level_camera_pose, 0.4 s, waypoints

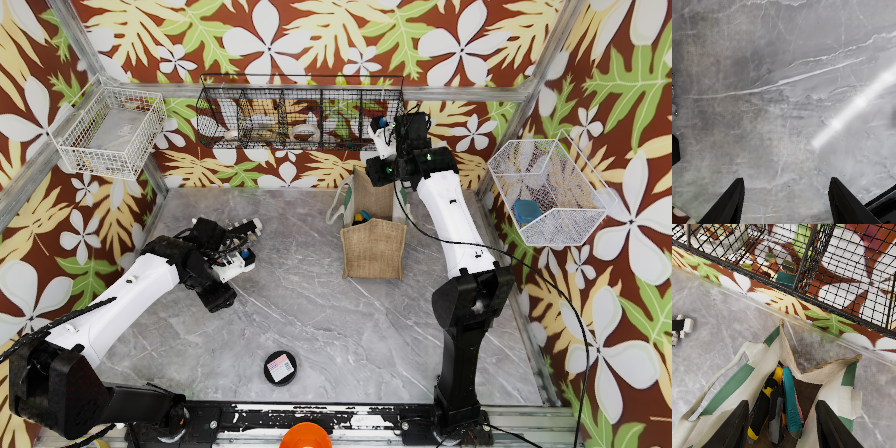R 105 568 633, -30 67 68, 90 -3 43, 45. L -275 747 380, 6 98 18, 63 10 -77, 58. Camera 886, 0 78 63, 100 0 0
R526642408470567568590497543045 L431687345506598518563510423058

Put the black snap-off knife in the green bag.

R525641409467565568589497546045
